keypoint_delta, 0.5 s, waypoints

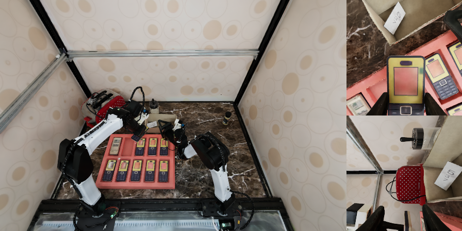R -75 745 554, -65 0 76, 0 100 0, 56. L -191 737 493, 13 95 28, 87 3 -50, 49. Camera 885, 0 77 64, 100 0 0

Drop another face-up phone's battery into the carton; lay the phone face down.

R488500491492495493492504493 L521493512498499477535503490
